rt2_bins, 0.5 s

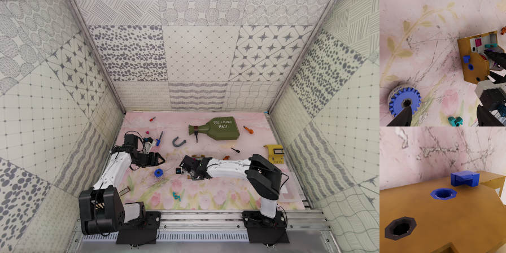R 247 19 40, 49 4 -87, 87 3 49, 53. L 248 228 126, 25 -59 -77, -17 -81 57, 68. Camera -128 62 882, 63 0 -77, 0 -100 0

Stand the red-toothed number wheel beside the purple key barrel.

0 128 128 128 128 128 128 222 128 128 128 128 128 128 65
